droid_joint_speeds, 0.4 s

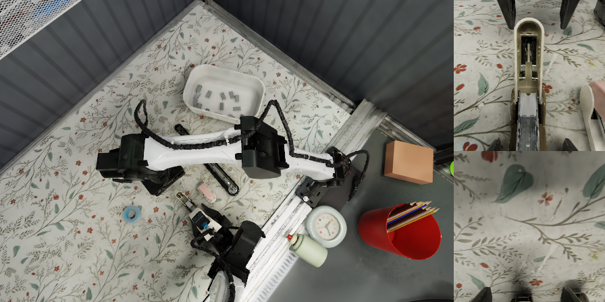R joints 42 141 129 -82 -3 50, 334 11 54, -10 -1 -100, -13 -99 2, 47. L joints -77 110 33 23 -60 -51, 214 29 12, 91 -8 -40, -9 -100 0, 47. Camera 139 -8 760, 18 -21 -96, -76 -65 0

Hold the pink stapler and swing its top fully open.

[0.00, 0.02, 0.13, -0.12, 0.01, 0.01, 0.49, -0.02, -0.13, 0.05, -0.22, 0.00, -0.05, 0.49]
